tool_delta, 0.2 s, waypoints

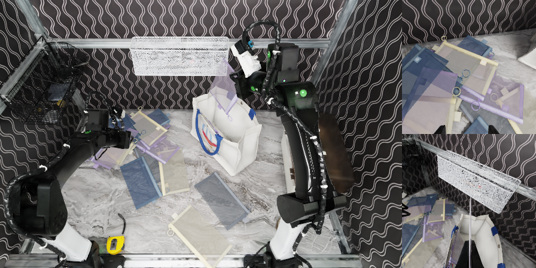R 100 417 562, -52 37 77, 80 -12 59, 2. L -305 727 569, 21 75 63, 97 -6 -24, 52. Camera 885, 0 78 63, 100 0 0

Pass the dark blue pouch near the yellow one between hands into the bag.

R506504498499502500498 L503444533505475490501
